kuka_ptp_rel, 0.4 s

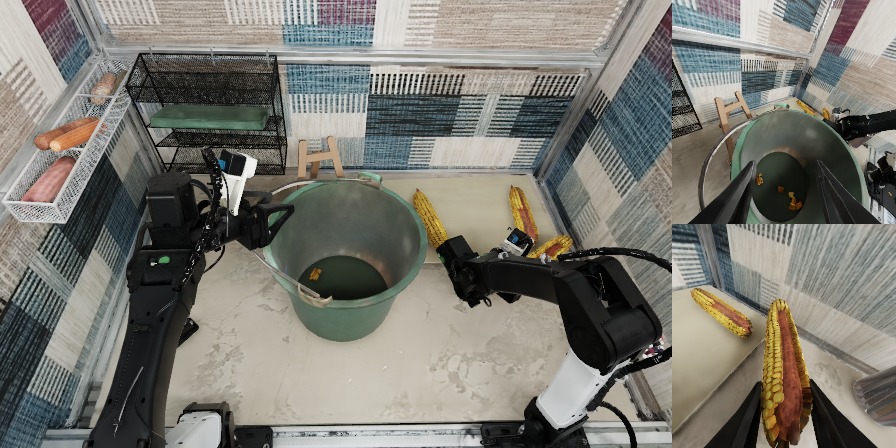R joints 22 100 51 -32 71 65, 329 -342 100, 39 -86 -34, -84 -48 26, 47. L joints 1 61 64 -23 49 1, 315 183 353, 63 -74 -24, -70 -67 26, 59. Camera -147 94 885, 62 -2 -79, -2 -100 1

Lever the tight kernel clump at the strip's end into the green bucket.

R: PTP_REL {A1 0.88, A2 -15.17, A3 -4.70, A4 7.74, A5 -5.03, A6 -24.87}
R: GRIP(3.0)
L: GRIP(58.8)
